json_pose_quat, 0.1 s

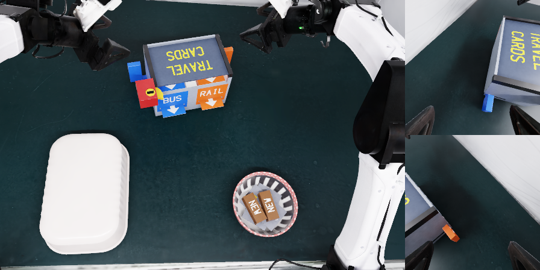R 558 -196 145, 44 69 -57, 85 -53 1, 88. L 510 116 142, 39 -72 -57, -88 -47 0, 88. Camera 1 2 714, 43 -10 -90, -5 -99 9
{"right": {"position": [0.558, -0.196, 0.145], "rotation": [0.220, -0.776, -0.430, -0.405], "gripper": 0.088}, "left": {"position": [0.510, 0.116, 0.142], "rotation": [0.236, 0.760, -0.456, 0.398], "gripper": 0.088}}

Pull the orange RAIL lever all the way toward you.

{"done": true}
